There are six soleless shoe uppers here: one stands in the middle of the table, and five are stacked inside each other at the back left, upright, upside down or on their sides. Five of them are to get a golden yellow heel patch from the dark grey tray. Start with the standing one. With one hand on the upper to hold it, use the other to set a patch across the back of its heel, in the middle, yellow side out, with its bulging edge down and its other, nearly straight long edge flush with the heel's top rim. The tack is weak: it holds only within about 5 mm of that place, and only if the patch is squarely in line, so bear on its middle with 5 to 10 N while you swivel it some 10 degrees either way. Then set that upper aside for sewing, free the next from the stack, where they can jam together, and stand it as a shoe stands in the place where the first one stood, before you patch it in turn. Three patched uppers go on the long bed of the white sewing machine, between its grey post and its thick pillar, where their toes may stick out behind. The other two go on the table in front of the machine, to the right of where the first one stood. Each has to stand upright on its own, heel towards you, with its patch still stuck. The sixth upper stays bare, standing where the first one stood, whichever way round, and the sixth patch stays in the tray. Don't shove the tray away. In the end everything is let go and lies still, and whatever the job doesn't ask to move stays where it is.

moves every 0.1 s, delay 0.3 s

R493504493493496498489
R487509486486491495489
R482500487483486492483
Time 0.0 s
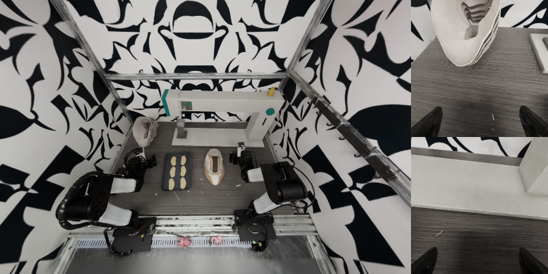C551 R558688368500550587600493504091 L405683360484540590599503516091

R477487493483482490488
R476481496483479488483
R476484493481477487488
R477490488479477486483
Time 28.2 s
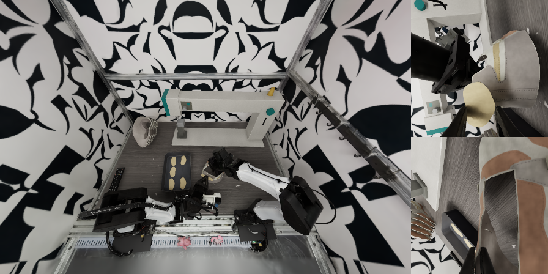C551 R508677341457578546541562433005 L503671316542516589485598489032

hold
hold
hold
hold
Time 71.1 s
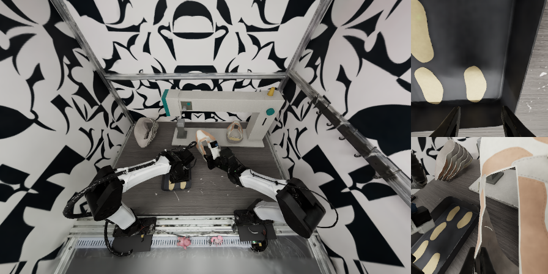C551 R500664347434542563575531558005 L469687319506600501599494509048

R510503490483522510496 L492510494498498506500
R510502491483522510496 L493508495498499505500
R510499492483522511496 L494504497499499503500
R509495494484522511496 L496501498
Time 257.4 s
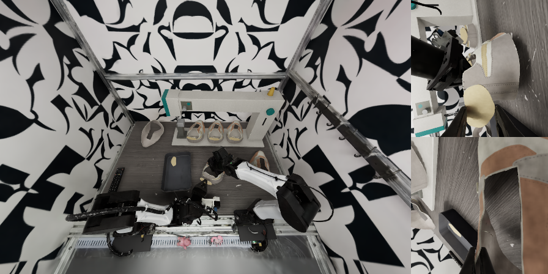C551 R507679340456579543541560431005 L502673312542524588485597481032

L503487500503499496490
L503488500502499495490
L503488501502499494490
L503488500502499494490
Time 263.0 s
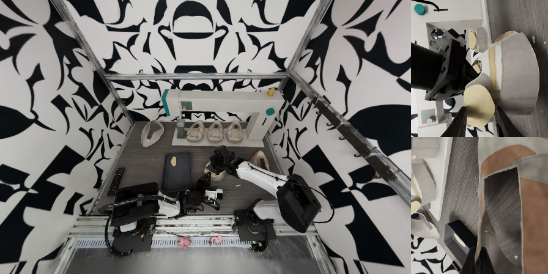C551 R512678345463578550538562432005 L508673323548513587488599491032

R479506474489489506497 L489508527505495509490
R478509471488488506497 L488509524504494510490
R478511469487488506497 L489510522504494512490
R479512467486488505497 L489511521504494513490
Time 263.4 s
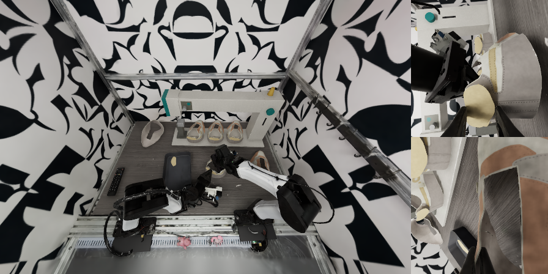C551 R514676348467576556537565434005 L509673327553506585490600499032

R479514466486487505497 L490512520504494514490
R480514465485487505497 L490512519504494515490
R481515465485487504497 L490513518502494512490
R481516464485487504497 L491513518500494509490
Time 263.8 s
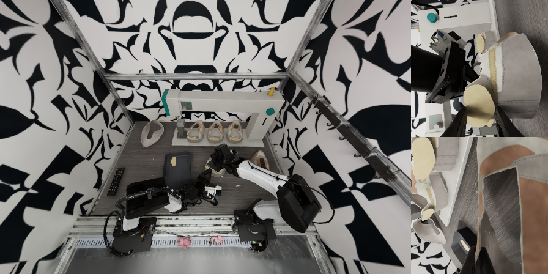C551 R513675350466574558536567435005 L509673328553504585488599502032

R481516464485487504496 L491513518499494507490
R481516464485487504496 L491513518498494506490
R481516464485487504496 L491513518497494504490
R481516464485487504496 L491513518496494502490
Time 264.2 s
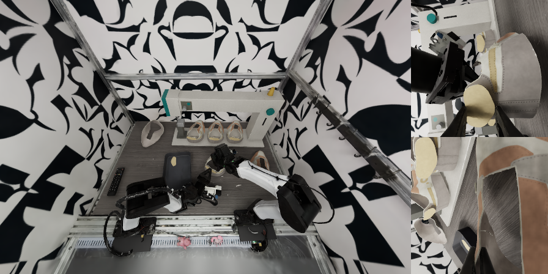C551 R513675350466574558536567435005 L509673328553504585487599504032

R481516464485487504496 L491513518495494501490
R481516464485487504496 L491512518495494499490
R480515465485487505496 L490512518494493498490
R479515465485487505497 L490512518493493497490
R479514465485487505496 L489511519493492496490
R478514466486487506496 L489511519492492495490
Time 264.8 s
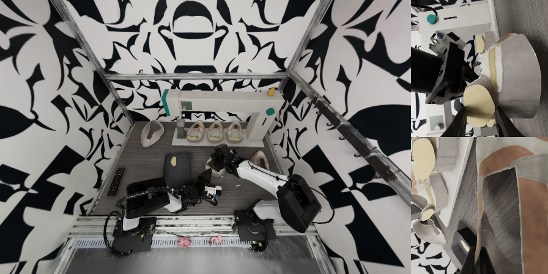C551 R514675350467575558536566435005 L509673328554504584488599503032

R477513466486487506496 L488510519492491493490
R477512467486487506496 L488510520492491493490
R476512467486487507496 L488510520491491492490
R476511467487487507496 L487510520491490492490
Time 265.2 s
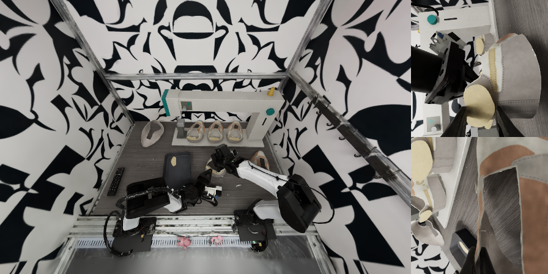C551 R514676349468576557537565434005 L510673328555505584490600501032

R475510468487486508497 L487509520493490495490
R474510468487486508496 L486509521495490498490
R474509469487486508496 L486509521496490500490
R474509469487486508496 L486509521497490501490
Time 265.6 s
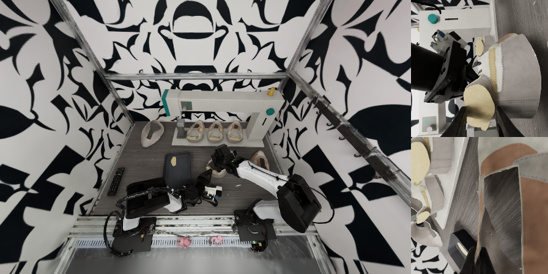C551 R515676349469577556537564433005 L510673327556505583494600498032

R474509469487486508496 L486509521498490503490
R474509469487486508497 L486509522499490505490
R474509469487486508496 L486509522500490506490
R474509469487486508497 L486509522501490508490
R474509469487486508496 L485507514499489508490
R474509468487486508496 L485505507497489508490
R474510468487486508496 L485504502496488508490
R476510469488487507496 L486504500495489508490
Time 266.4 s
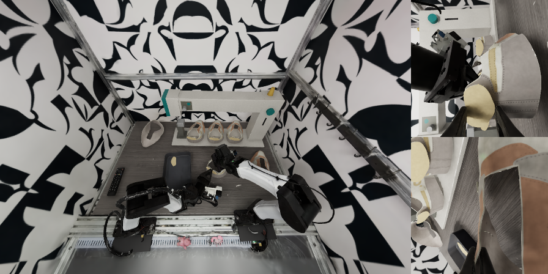C551 R515676349469577556537564433005 L510673327555505583494600498032

R479509471489489506497 L487504499496491507490
R482509474490490505496 L489504499496492506490
R484509476490491504496 L490503499496493505490
R486508478491492504497 L491502499497494505490
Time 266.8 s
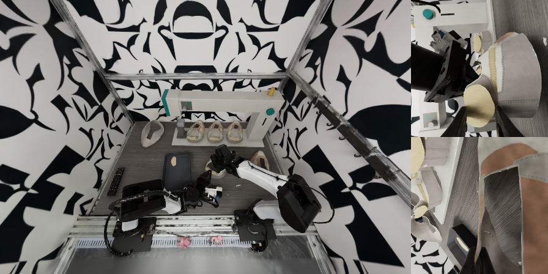C551 R513677347465577553538564433005 L509673325551509586490599495032

R488507481492494504496 L492502498497494504490
R489507484493495503496 L493501499497495504490
R491506486494495503496 L493501501498496504490
R492505488495496503496 L494501504499497504490
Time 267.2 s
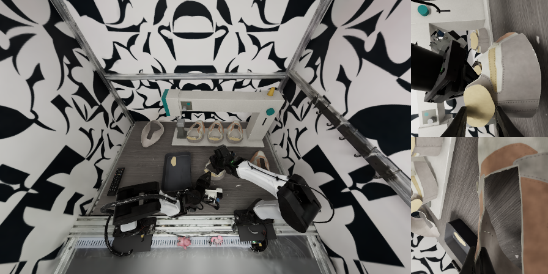C551 R511677345462578549540562432005 L508673323547512587489599492032

R494505489495497503496 L495501505500497503490
R494505490495497502497 L495501505500498503490
R494505490495497502497 L495501505500498503490
R494505490496497502496 L495501505500498503490
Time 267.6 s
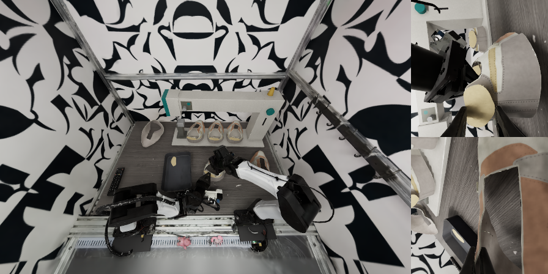C551 R510678343460578548540562432005 L507673322546514588488599490032

R494505491496497502497 L495501506500498503490
R495505491496497502497 L495501506500498503490
R495505491496497502496 L495501505500498503490
R494505491496497502497 L495501506500498503490
R494505491496497502497 L495501506500498503490
R495505491496497502496 L495501506500498503490
R495505491496497502496 L495501505500498503490
R497503494497499501496 L497500504500499502490
R499502497499500500497 L500499503500499500490
R500501499 L500499502500500500514
R501500500500500500497 L501499502500500500513
L500499502500499500510
R500498502 L498502503
R500499501 L493501493499500502500
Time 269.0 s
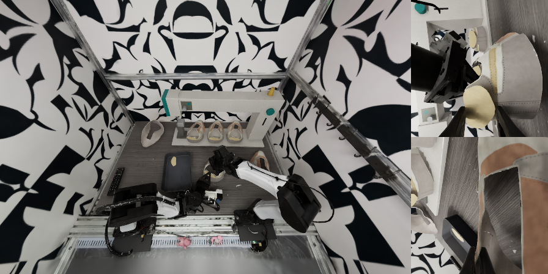C551 R510678343460579547540561432005 L507673322546514588489599490039

R500499500500500500497 L488501482498501503500
R503490505504495500497 L479492477494506500500
R509480514509493499496 L473481477491509495500
R528480520514493497497 L470472485490509490500
R544484523517493496496 L473473490489508488500
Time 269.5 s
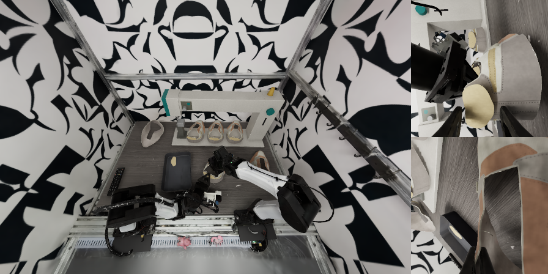C551 R508678340457580542541559431005 L505673319547516587487599489044

R549492520517494495496 L478482495490507491500
R552504513515493492497 L476491504489503493495
R551508511514492491496 L473496510488500494495
R552507511515492491496 L471498513488498494500
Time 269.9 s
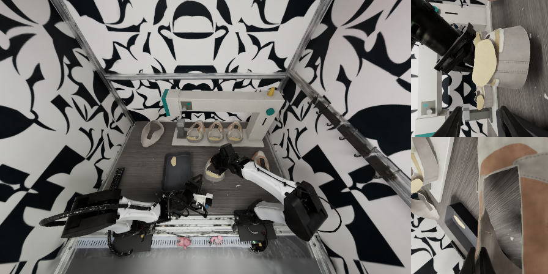C551 R512673341449575543544565438005 L495664314555517582497598482044

R551507512515494491496 L470500518488495494500
R548507511515494490496 L469503521487493495500
R546508511514494489497 L469505525487492495500
R535507510512496490497 L479504516490495496500
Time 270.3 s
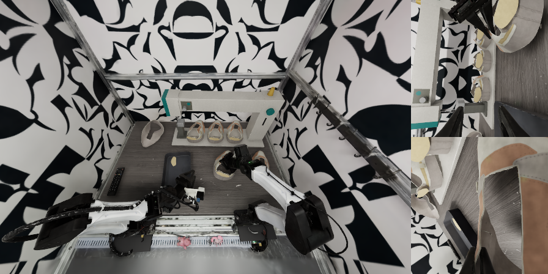C551 R526673342447571546548570447005 L486659319554520582506596473040

R529508510511497490497 L481501516491495495500
R525510509510498490496 L480497520491495494500
R528512511510500490496 L473493527490492492500
R526510513509502490497 L483489520493494492500
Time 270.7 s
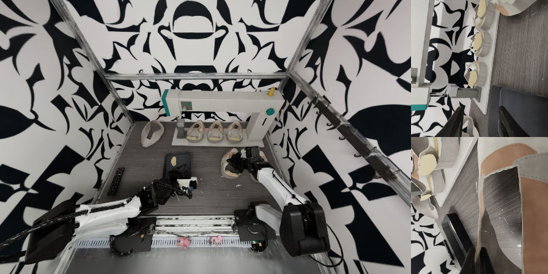C551 R536674343446569549552573455005 L475661327546528585513592463040

R522511513508503490496 L485488518493495492500
R518512513507503491497 L483490520493495492500
R519516512506504491497 L474489528492492492500
R519514512505504492496 L482487521495494493500
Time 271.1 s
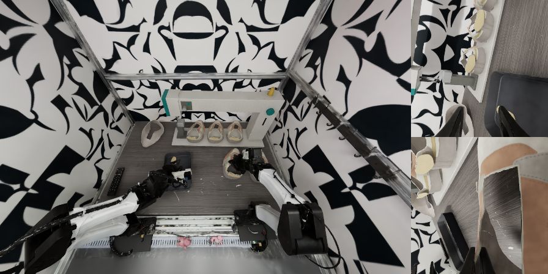C551 R539676343446568549555573459005 L467663335538534586521587456040

R518511512505504492497 L485489519494495493495
R518507512505504492496 L482492521492494493495
R518507511505504492496 L474493528491491493500
R518508511505504492496 L481493522493494494500
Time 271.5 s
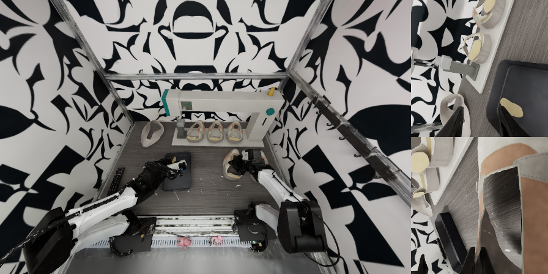C551 R539679342446569549555573459005 L458662343531539587530582452039

R518508511504504492497 L483495520493495494500
R518508511504504492497 L481496522492494494500
R518507511504505492497 L474495528491491494500
R518507511505505492497 L481493522494493495500
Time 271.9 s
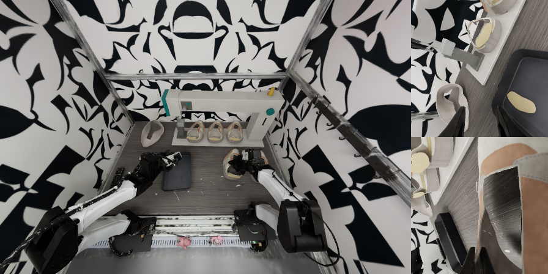C551 R539679343446568549556573460005 L450661351524545586540577449035

R516506510504504493497 L481493520493494494500
R512505507503503494497 L478495522492493494500
R508503505502502496497 L472495528491491494500
R504501502502501497497 L480495521493493495500
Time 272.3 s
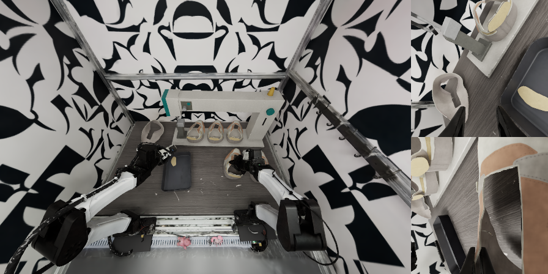C551 R541679344449569551557572460005 L441661359517551584548570448035

R502500501 L481497519493494495500
L478498520491493495500
L471497527490490494500
L478496520493492495500
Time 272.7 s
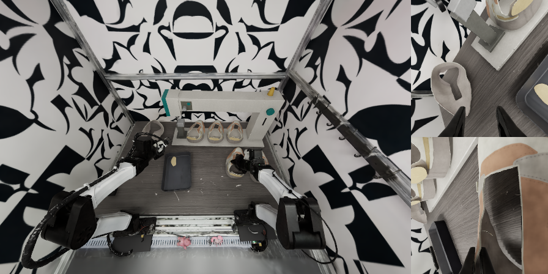C551 R543681345453570554559570461005 L433661367510557581557564448035

L480497518492493495500
L478499519490493495500
L472498526489491494500
L478498518492492496500
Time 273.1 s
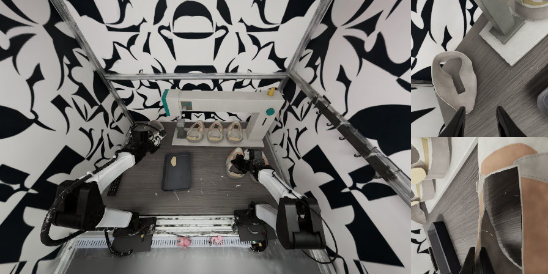C551 R544681345454570554560570461005 L424661374504564577565557449035

L479500515491493495495
L478501517490492495495
L474498524490491494500
R499499499500500501514 L468499525490489494500
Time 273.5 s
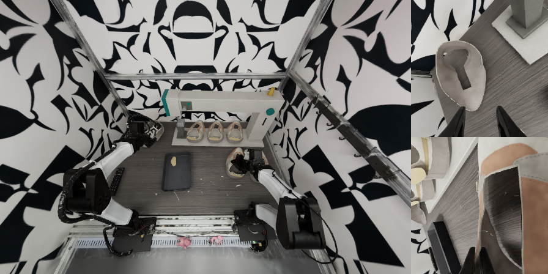C551 R544681345454570554560570461005 L415661382499570571572550452034

R499499499499500501512 L469500523489489494500
R499500499499500501510 L477501516490492495500
L479502515489492495500
L481503511489493495500
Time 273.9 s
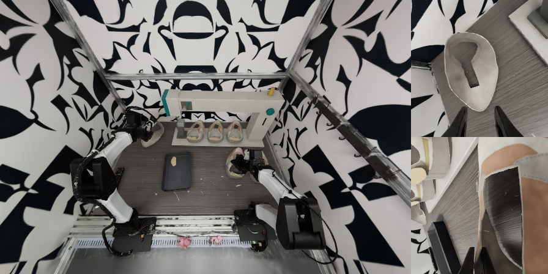C551 R544680345453570554560570461011 L406660392495576565579543456031

L483502511490493495500
R500502499 L486503508493495496500
L490502505495496497500
L493500505497498497500
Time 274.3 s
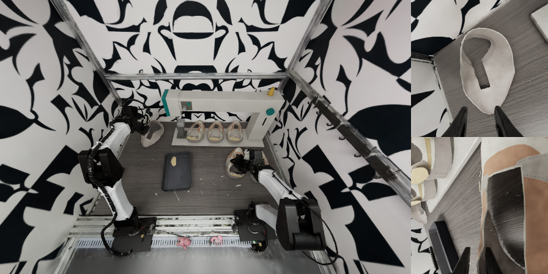C551 R543680345453570554560570461016 L399660400492580559584537461031

L494499506498498498500
L494498506
L494499506499499498500
L495499506
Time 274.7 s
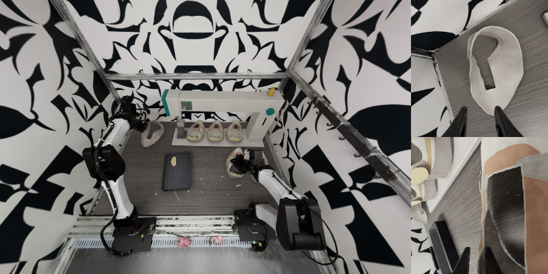C551 R543680345453570554559571461016 L395660403491582556587534464031

L495499506499499498500
L496499505
L498500503
hold
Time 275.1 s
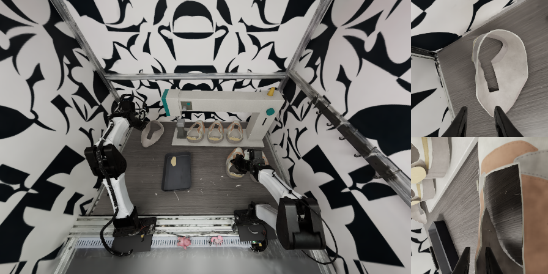C551 R543681345453570553559570460016 L393659406490582556588534465031

hold
hold
hold
hold
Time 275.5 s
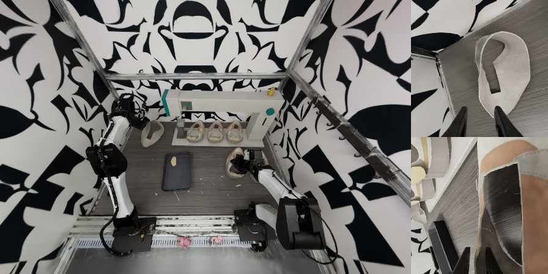C551 R543681345453570553559570460016 L393659407490583556588533466031

hold
hold
hold
hold
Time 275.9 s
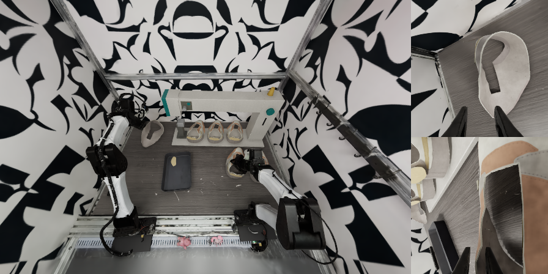C551 R543681345453570553559570460016 L393659407491583555588532466031

hold
R503499498499502498500 L497507508502499501500
R505499497498503496500 L495514516503499502500
R510496494498506493500 L494522520503499503500
R514492492499509489500 L493526522503499503500
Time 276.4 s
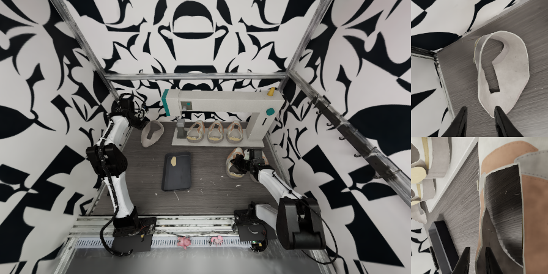C551 R543681345453570553559570460016 L393659407492583555588532465031

R517489492500511487500 L493524520504499503500
R517488491500512485500 L493520520504500503500
R516487488502514485500 L492518519504500503500
R516486484504516486500 L492521517502500503500
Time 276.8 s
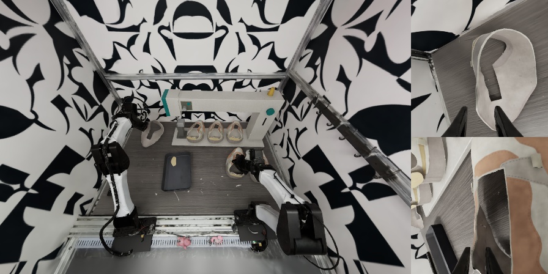C551 R546679344460573555560566456016 L392667411492584554588532465031

R509477483503513491500 L492515514502500503500
R503471485501510496500 L493507511503500503500
R502480489498507498500 L495498508503500503500
R492480494496502503500 L496493507504500503494
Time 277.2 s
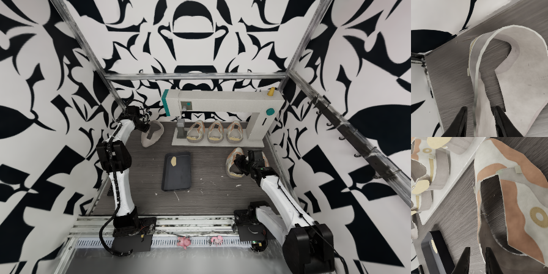C551 R548672341473574561563561453016 L391676415491584554588532465031

R483481495493497507500 L496494505503500503494
R477478497492494510500 L496497504502500503500
R472472499491491514505 L496497503502500503500
R470473497489489516505 L496497503502500503500
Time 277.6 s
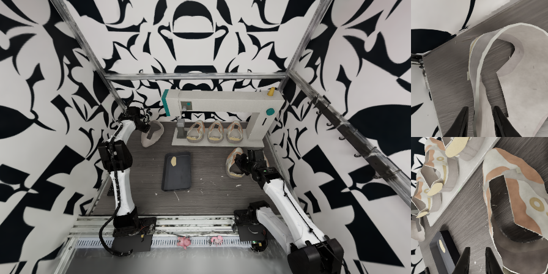C551 R546663339476574563561562451016 L391677416491583555588532466027

R475477496491491514500 L497498503
R474476495490490515500 L498498501501500502493
R474475495489490516500 L499499500500500501493
R478477497490491514500
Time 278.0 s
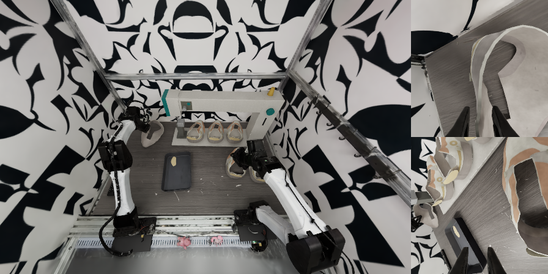C551 R538654341461574555557566451020 L390677417490582556588533466025

R476474497490490515506 L500500498500500500491
R474473495489490516506 L500499498500500499491
R477477495490491514500 L500499498
R475474496490490515500 L500497498500500499491
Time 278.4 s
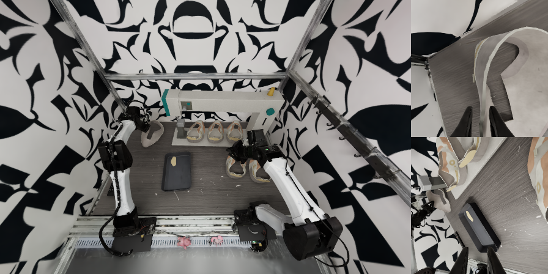C551 R531645342446571545551570450021 L390676417489582557587535466017

R474472495489490516500 L501497499500500499491
R477475496490491514500 L500497498500500500495
R475473496490490514505 L500498498
R473471495489489515505 L500498498
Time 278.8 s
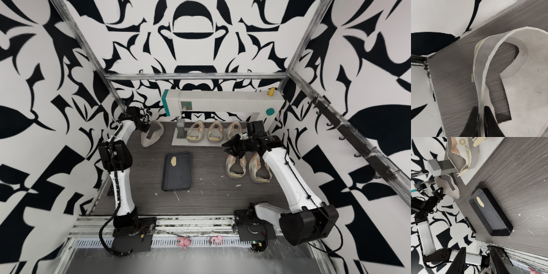C551 R524636344433565534545573449025 L390677417489582557587535466005

R477475496490490514500 L500498498
R475474498491490513500 L500497496498500500496
R474475499491491512500 L500495495
R477478500493492510500 L500495495
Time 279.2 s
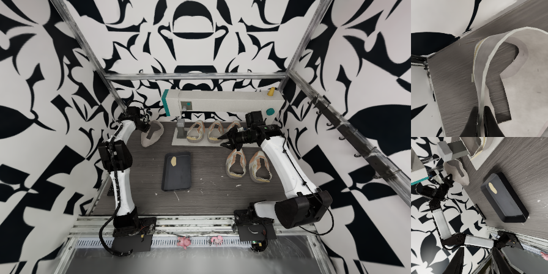C551 R518626347422557524539576447029 L390677417490582557587535466005

R485488497494494507500 L501486492
R492497493495496504500 L501479489497500500496
R495500492496497502500 L501478489497500500496
R495501493497498502500 L500473490
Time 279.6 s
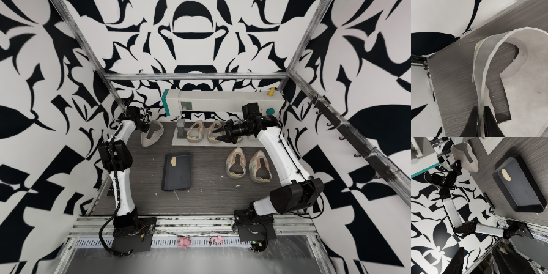C551 R512619349415549516534577446029 L390677417490582557588535466005

R496501494497498501500 L500469493
R496501494498498501500 L500467496503500500496
R496501495 L500467497505500500496
R497501497 L501466498505500500496
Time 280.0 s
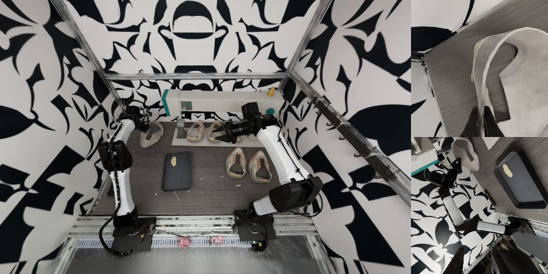C551 R511618349414548514533576445029 L390676414490585552587533464005

R499502498 L501464498506500500496
R500502499 L501463498506500500496
R500502499 L501463498506500500496
R500502500 L501466499506500500496
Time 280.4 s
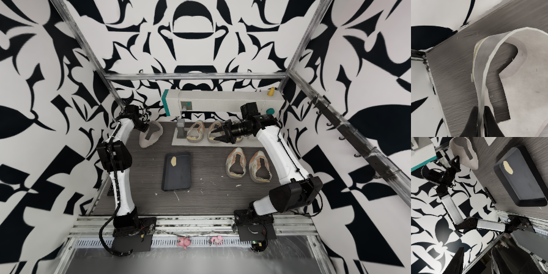C551 R510618348413547512534576444029 L390674413490585552588532464005

R500502500 L501469500505500500496
R500502500 L500471500505500500496
R500502500 L500472500505500500496
L500472502506500500496
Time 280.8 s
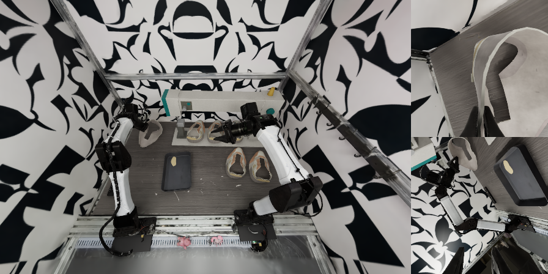C551 R510618348413547512534576444029 L390671413490585552588533464005

L501472502506500500496
L501473502506500500496
L501478502505500500496
L500488502
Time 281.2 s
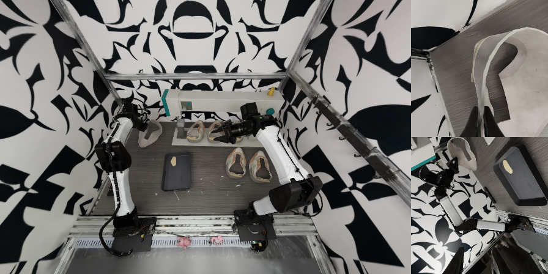C551 R510618347413548512534576444029 L390670412489585552588533465005

hold
L501507500
L501509500
L500509500
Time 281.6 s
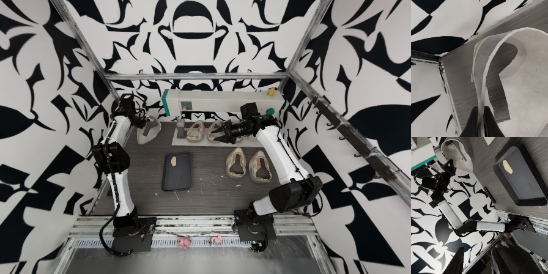C551 R510618347413548512534576444029 L389662413489581557587536467005

L501508500
L501508500
L501508500
L500508500
L500508500
L501508500
L505498500505503499496
L509489500512506498496
L513477491518509497496
L515452490525511498496
L516432489531513498496
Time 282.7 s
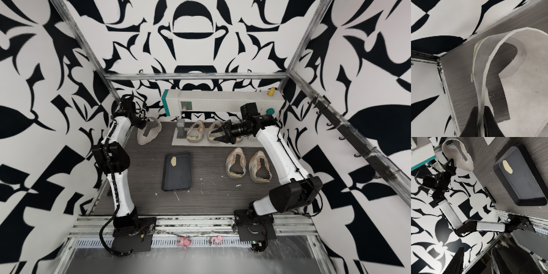C551 R510618347413548512534576444029 L390666412490582556588534466005

L517426489534514498496
L513440496528512499496
L515451492525512500496
L518457488524513499496
